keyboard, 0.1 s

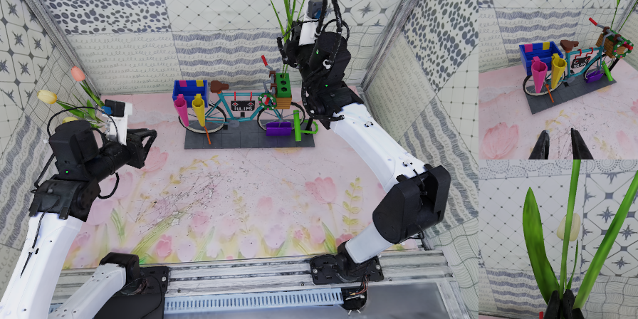R 138 407 624, -17 -10 98, 98 3 18, 2. L -226 538 394, 43 39 82, 90 -16 -40, 18. Camera 858, -1 86 51, 100 1 0

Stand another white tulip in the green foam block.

R> f2 x2
